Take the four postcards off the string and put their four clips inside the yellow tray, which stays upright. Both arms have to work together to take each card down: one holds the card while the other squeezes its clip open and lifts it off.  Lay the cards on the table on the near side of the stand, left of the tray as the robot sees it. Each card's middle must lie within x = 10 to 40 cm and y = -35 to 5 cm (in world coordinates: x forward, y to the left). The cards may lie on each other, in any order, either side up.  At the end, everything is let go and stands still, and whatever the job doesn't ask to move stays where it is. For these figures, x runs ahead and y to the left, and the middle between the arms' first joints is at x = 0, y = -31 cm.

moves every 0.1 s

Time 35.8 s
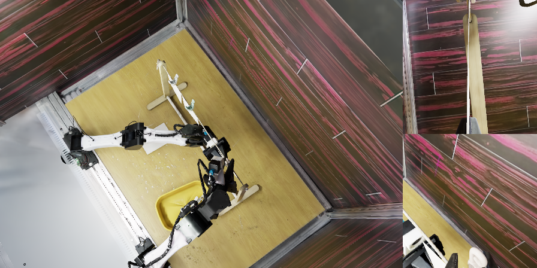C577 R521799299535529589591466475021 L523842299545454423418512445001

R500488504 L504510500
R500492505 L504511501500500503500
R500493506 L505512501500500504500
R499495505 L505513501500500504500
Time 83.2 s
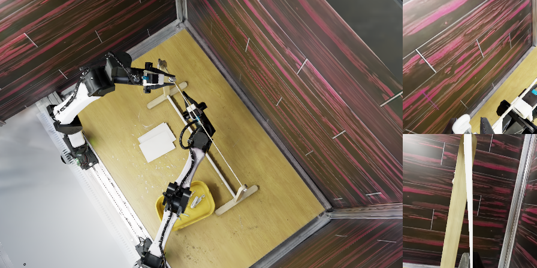C577 R480842372447463576585481550002 L476797367597526500490537407020

R500497500
R500497500
R500498500
hold
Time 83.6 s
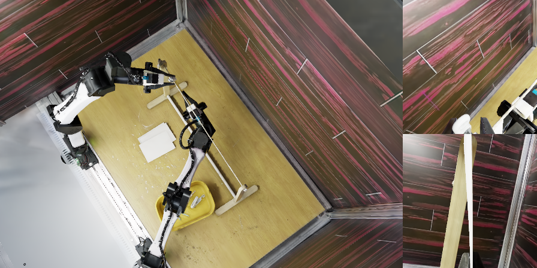C577 R480841372447463576584481550002 L476797367597525500490537408020

hold
hold
R501506499499501500500 L488495491
R501512499497502500500 L477490482
R501512499 L478489483
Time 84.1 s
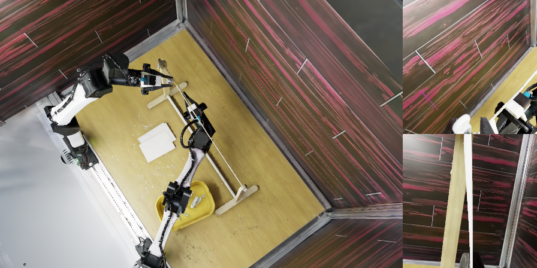C577 R481848373448466578585486551002 L472795364597524499490537408020

R499500494498502499500 L476495477501499501490
R498483488501503497500 L477509475500498503490
R497479486500503497500 L478520471499497505490
R496470486504503496500 L486512483500497503490
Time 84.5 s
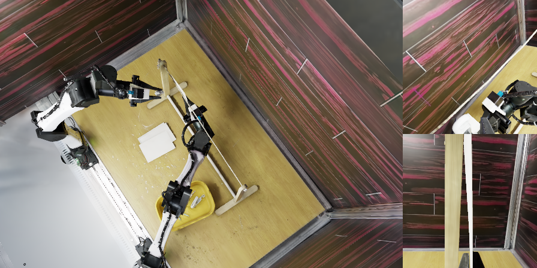C577 R481856373449472581586493551002 L464797353596527497487538408020

R497467486504503496500 L490511485500496501490
R499472486502504497499 L494518484500496502490
R500477486499504498500 L493531477499497504490
R501476488501504498500 L496520484500497502490
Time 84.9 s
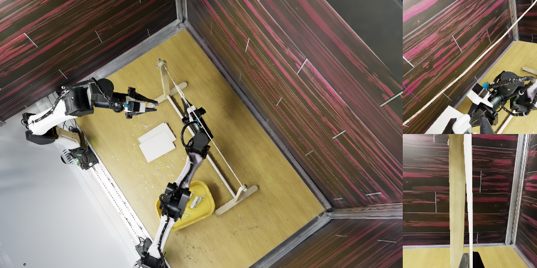C577 R480855371450476583586496551002 L460804344595530496484537409020

R503474488501504499499 L496517486501496502490
R504475488500504500500 L498518485501496502490
R505477486498504500500 L498528478500497504490
R505475488500504500500 L499523486500497504490
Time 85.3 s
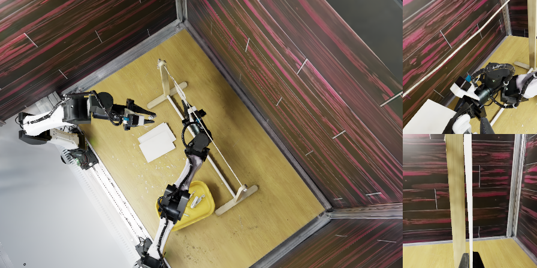C577 R480856369451480585587501550001 L458811335594534494481538409020

R505474488501504500500 L500522488500496503490
R505475488500504500500 L501523486500497503490
R505478486498503501500 L499531479500498505490
R504476488500503500500 L500522485500498504490
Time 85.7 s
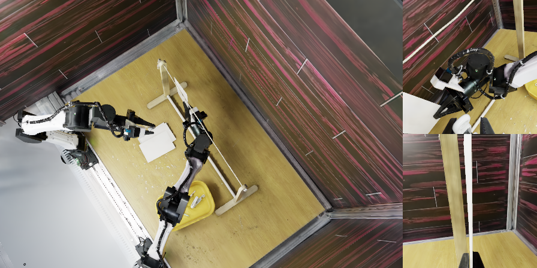C577 R482857367453483587587506549001 L456820327592539492477537410020

R505475487500503501500 L501521486501497504490
R504476487500503501500 L501523485501497504490
R505478486498503503500 L500531479500498505490
R504476488499503502500 L501524486500497504490
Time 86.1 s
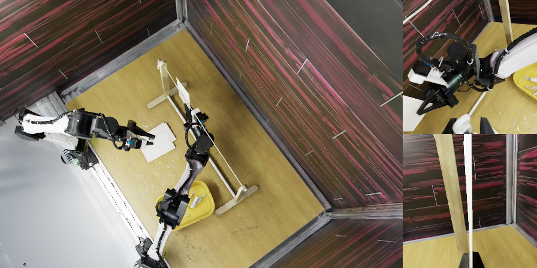C577 R483857365454487588588511547001 L455828319589544490472537411020

R504475487499503502500 L502524487500496504490
R504476487499503502500 L502524485500497504490
R505477486498502503500 L501531478500498506490
R504477488499502502500 L501525485500498505490
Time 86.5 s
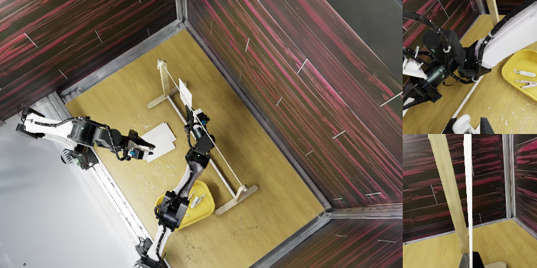C577 R484857363456490589588517545001 L454836312587549488468536412020

R504477487499502502500 L503524486500497504490
R503479486498502503500 L504527484500497505490
R503478485498502503500 L504535477501498507490
R502477487 L505529483501498506490
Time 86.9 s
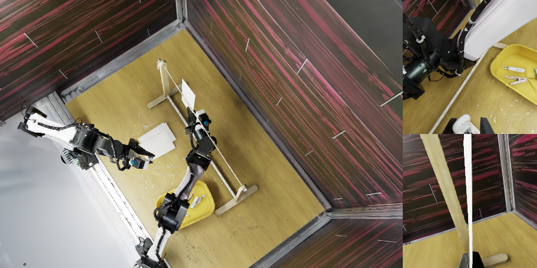C577 R486858362457493590587524543001 L453843305584552486465534413020

R503477487499502502500 L506532484501497506490
R503478486499502502500 L507533482501497507490
R503479485497502503500 L506538476501498508490
R503477486 L506532482501498507490
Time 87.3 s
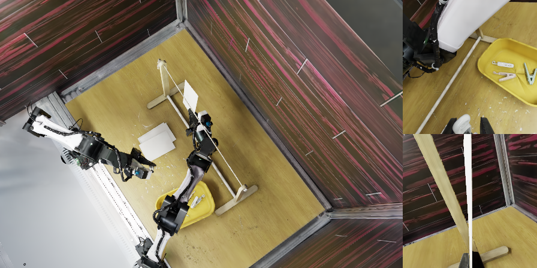C577 R488858360459497591586530540001 L453852297580558485461532414020

R502477487499501502500 L506533483501498507490
R502479486499501502500 L507532481500498507490
R502481485497501503500 L508538474500499509490
R501480486 L507533481501498508490
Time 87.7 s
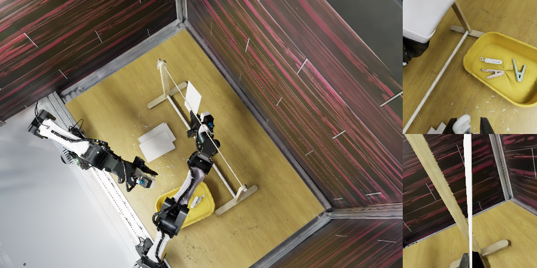C577 R489858358460500592586536537001 L454860289576563483457529415020

R501478486499500502500 L507534481501498508490
R501478486499500502500 L508533480500498508490
R501480485498500503500 L509538474499499510490
R500480486 L508531480500499508490
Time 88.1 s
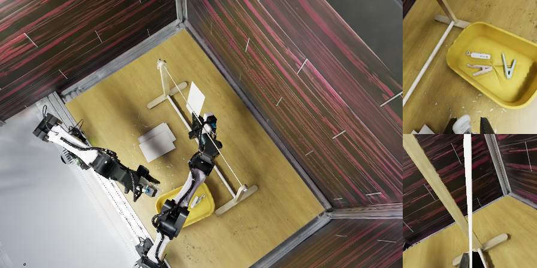C577 R491859357462503592584542534001 L455871283570570482453525415020

R499479485499500502500 L511526478498499508490
R499479485498500502500 L515521474497499508490
R499479484498500503500 L518525467496500510490
R499478486 L513523475497500509490
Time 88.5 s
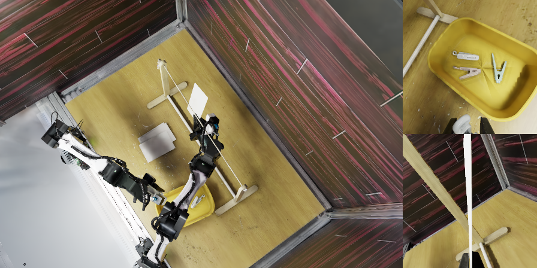C577 R493859355462507592583548530001 L459878275564574480451519415020

R499479485499499502500 L512528478498500510490
R499481485498499502500 L514529478497499511490
R499480484497499503500 L518533473497499513490
R498478486 L511531480499499512490
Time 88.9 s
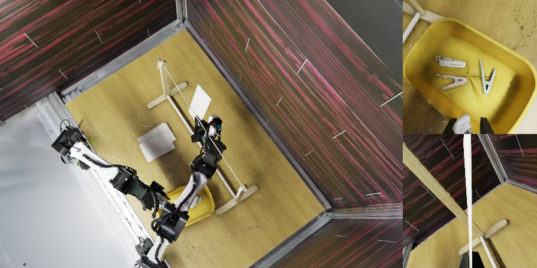C577 R494860353463511592580554526001 L465884267558578477450512414020

R498477486500499502500 L508535484500499513490
R499477485499499502500 L509538486501499514490
R500476484499499502500 L513542485501499514490
R501476483498499503500 L512550488502498515490
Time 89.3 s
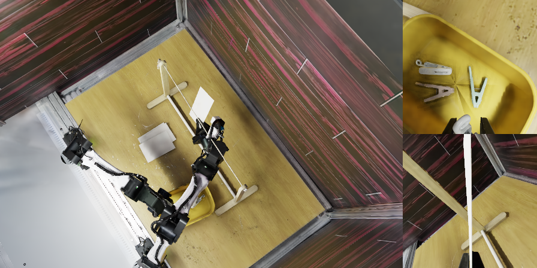C577 R496862351463515592577559522001 L469893261551582475448505415020

R502474482497499504500 L509554493504497515490
R501474482497499504500 L507548497504497513490
R501472482497499504500 L506541500504497511490
R498470486 L502529504503497509531
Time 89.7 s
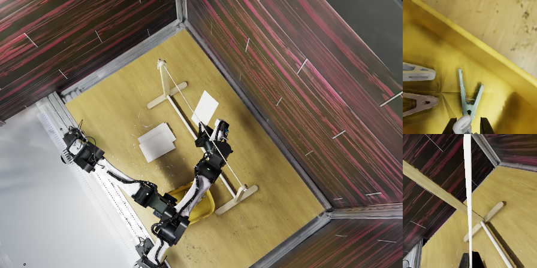C577 R499863347463521591573567514001 L472904257543587476448502414025

R496469490503498499500 L501519506503497507531
R494469492505497497500 L500514508503497505520
R494469493506497497500 L500513508503497505500
R494468494507498496500 L499514508504498505500
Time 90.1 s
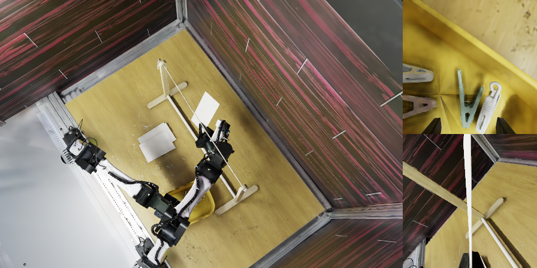C577 R498863346462522590571569513001 L472905257542587476449501414050

R495468494507498496500 L499514508504498505500
R491478490503499500500 L494500512503498503500
R487494487498499506500 L489484515501498500500
R490507490495500507500 L489480512
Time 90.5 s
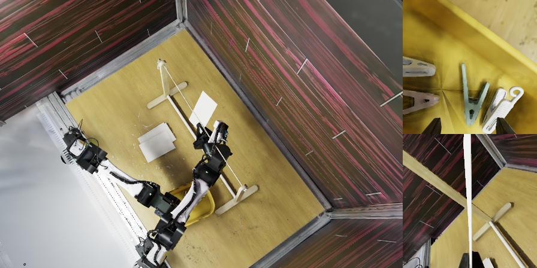C577 R496855343461519590571568516001 L471907260539590478450501413050

R489522492492501510500 L485468517499498495500
R489529493491501511500 L484458520497498492500
R486531491490502512500 L481453525497497490500
R490520494493502508500 L490460519497498490500
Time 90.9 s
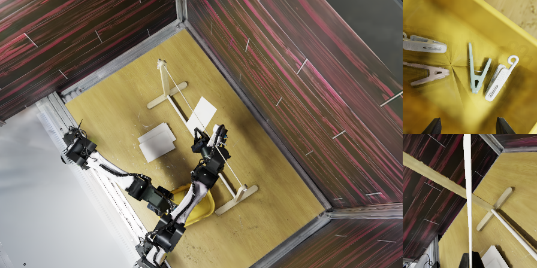C577 R494862340460523589563577508001 L464898266542588478451501413050

R487516495495503507500 L491463520497497489500
R483517495495503508500 L488470524497496489500
R479523494493504509500 L481471532498496488500
R485519497495504507500 L488471524497496489500
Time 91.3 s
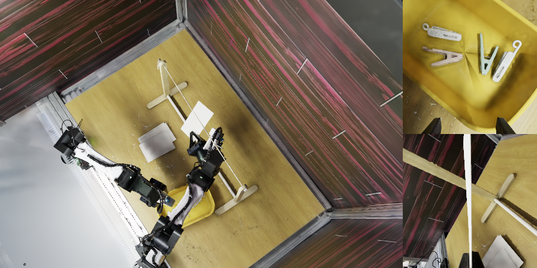C577 R489866337459525588556583503001 L458892274547585478454502411050

R485519498495506507500 L490468524496496486500
R484520498496507507500 L489471526496496486500
R479523496495508508500 L481475534497495486500
R484518499497507506500 L489476525498496488500
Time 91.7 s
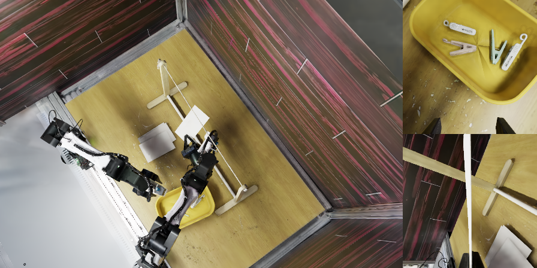C577 R482872335461526588548587495001 L453887282555580477459503409050

R484518500497509506500 L490475525497496486500
R483518501498510505500 L489478527497496486500
R477523499497512506500 L481481536498495486500
R483517501498509505500 L488480527498497487500
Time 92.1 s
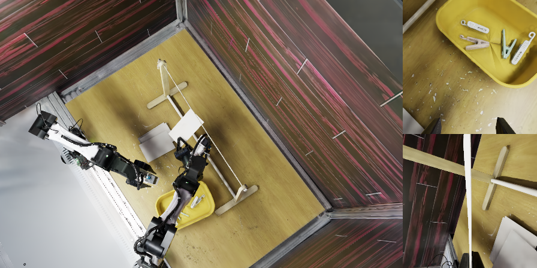C577 R475878334464528589541590488001 L447882292563574478464503407050

R484516501499511504500 L491477526498497486500
R485516502500513504500 L490479529499497487500
R478521500499514505500 L485480536499496487500
R482516501499511504500 L488481526499498489500
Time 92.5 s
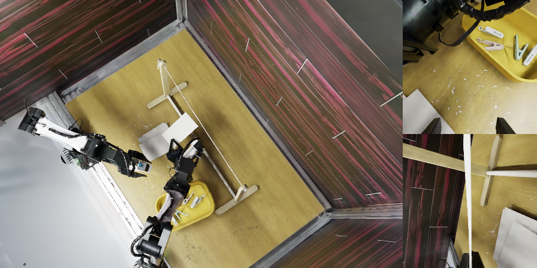C577 R467884334469529591535592482001 L443877302572567481470504405050

R485515501500512504500 L490480525499498489500
R487514501501514504500 L489482526499499491500
R482520499500515505500 L486482534499497490500
R484516500500512504500 L488484524499499492500
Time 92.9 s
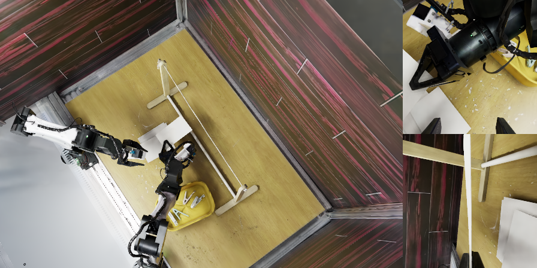C577 R460889333475530592528593477001 L441871313579559484477504403050

R485516500500513504500 L488485523499500493500
R487518500499515505500 L488486525500501495500
R482525498498516506500 L486484533500499494500
R485524498498512505500 L488487521500501495500
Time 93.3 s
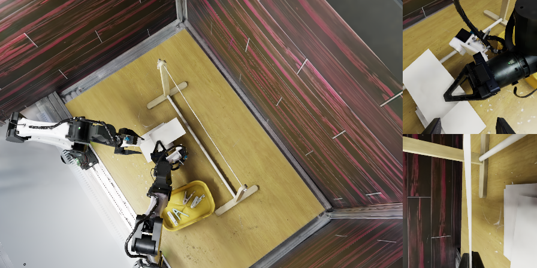C577 R452891333482529594521594475001 L438866324583554489484503401050

R488527498498513505500 L490484518500502495500
R489533498497515506500 L491482520500502495500
R485539496495516507500 L491475529500501494500
R486535496495512506500 L493473519500502493500
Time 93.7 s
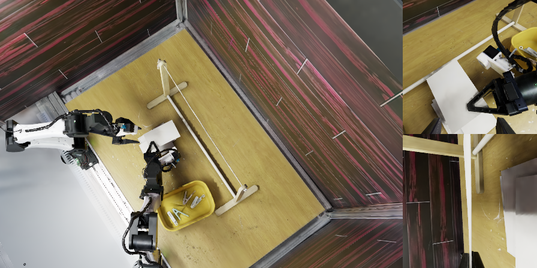C577 R445896333488530595513595472001 L436863335584553492490501400050

R491533496496512505500 L494471515501504492505
R496531496497512504500 L495474512501504493505
R495534495496512504500 L495474517501503494500
R492534494496510503500 L497476514501503494500
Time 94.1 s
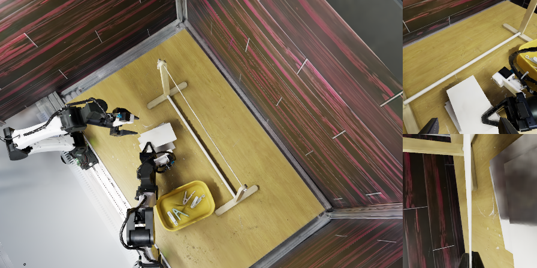C577 R441900334493530595506595470001 L435856342587549494493500400054

R496529494497508502500 L498483506501504495500
R501527494497508501500 L498486503501505496500
R503526494497507500500 L499486502501504496500
R501526493497506500500 L500484504502503496500
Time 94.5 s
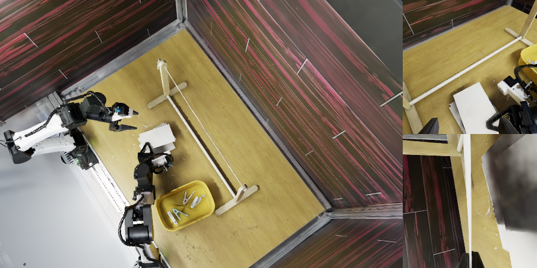C577 R439903334497530595502595470001 L435854346588548493493498400054

R499527493496505500500 L499485502502503496500
R499526493496504500500 L499486502502503496500
R500526493496504499500 L499487503502503496500
R500526493497504499500 L499488503502503496500
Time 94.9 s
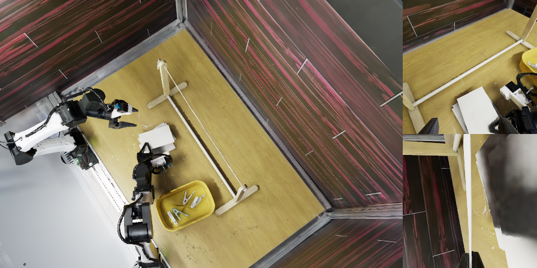C577 R438905334497531595500595469001 L435852348588547494494498400054

R500525493497504499500 L499488502503503497500
R501523493497504499539 L500489499503503497500
R502521493497503499539 L500490497503503497500
R503520493497503498526 L499492496503503497500
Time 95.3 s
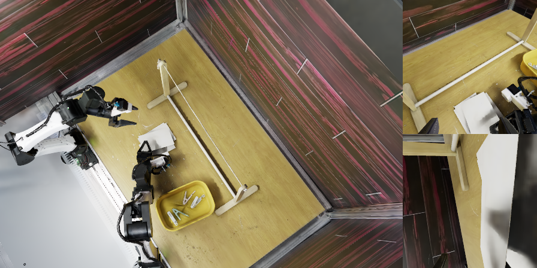C577 R438905334498530595499595470039 L435851349588547494494497400054

R502521492496503498500 L499493496503503497500
R502522492496503498500 L499492496503503497500
R502519493496502498500 L500492496503503497500
R502511496 L499493497503502497500
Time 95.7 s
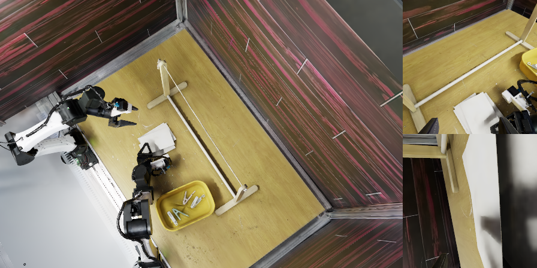C577 R438911332500534594500594466040 L435850349588547493493498400054

R501502499 L499493498502501497500
L500494498501501498500
L500496499
L501498500
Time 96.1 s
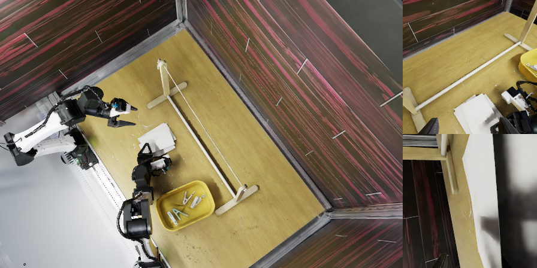C577 R438910332501533594500594467040 L434849348589545492491500400054

hold
hold
R499500486
R499498473
R499480466
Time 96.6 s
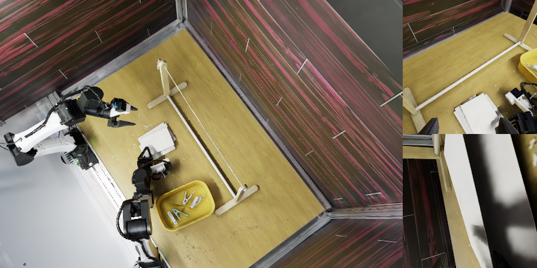C577 R438913326501536593501593464040 L435849348589545492491500400054

R500456469
R500438483503501501500
R501433494
R501450499
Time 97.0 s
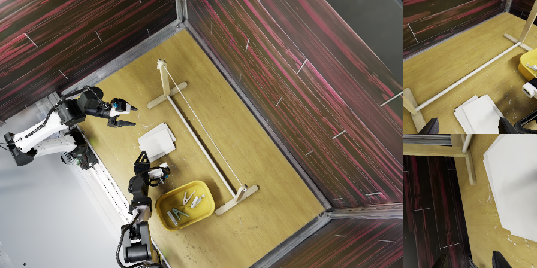C577 R438893321500529596500596471040 L435849348589545492491500400054

R501465500495501500500
R501484500494500500500
R501494498495500500500
R501497499496500500500
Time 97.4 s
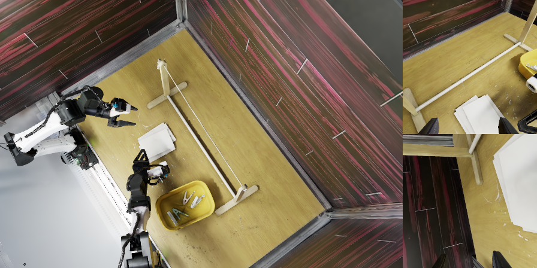C577 R438889321501533594500594467040 L435849348589545492491500400054

R501495500
R501491501
R500488502
R500487502
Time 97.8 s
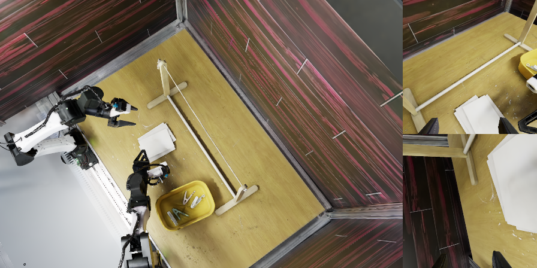C577 R438889321501535594500594465040 L435849348589545492491500400054

R500489502
R501495501
hold
hold
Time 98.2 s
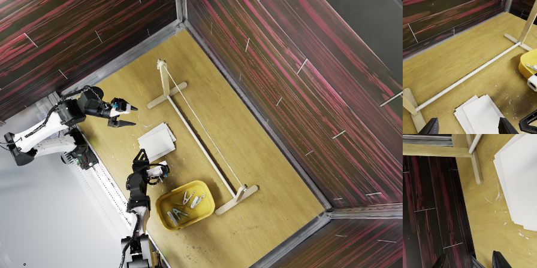C577 R438887321501534594500594466040 L435849348589545492491500400054

hold
hold
hold
hold
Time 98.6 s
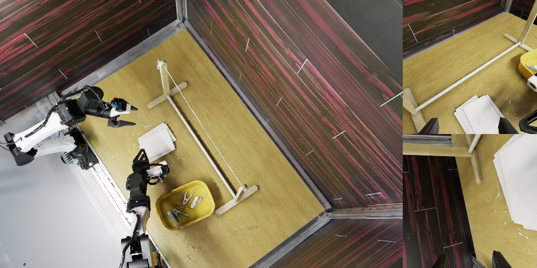C577 R438887321501534594500594466040 L435849348589545492491500400054

hold
hold
hold
hold
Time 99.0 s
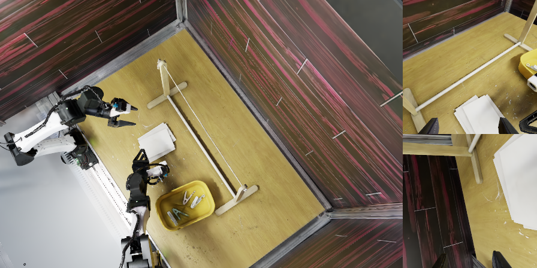C577 R438887321500534594500594466040 L435849348589545492491500400055

hold
hold
hold
hold
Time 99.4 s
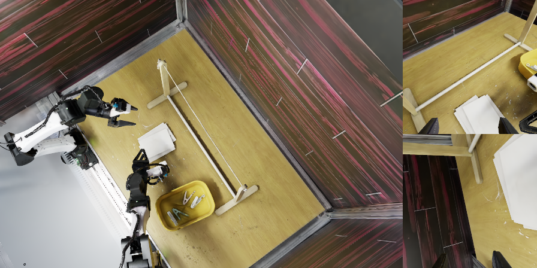C577 R438887321500534594500594466040 L435849348589545492491500400055

done
